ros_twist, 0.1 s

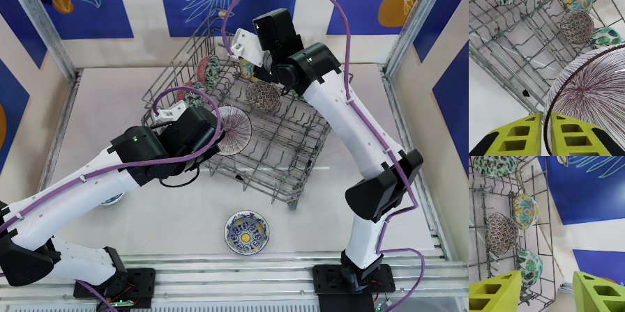R 444 -93 367, 82 6 -58, 55 -39 74, 38. L 246 59 293, 66 -23 -72, 24 -84 49, 4. Camera -179 -4 938, 52 0 -86, -2 -100 -1

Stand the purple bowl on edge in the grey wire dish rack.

right_twist: {linear: {x: -0.046, y: 0.034, z: 0.050}, angular: {x: 0.25, y: 0.03, z: 0.08}}
right_gripper: {position: 0.038}
left_twist: {linear: {x: 0.060, y: 0.007, z: -0.008}, angular: {x: -0.04, y: -0.18, z: 0.11}}
left_gripper: {position: 0.000}
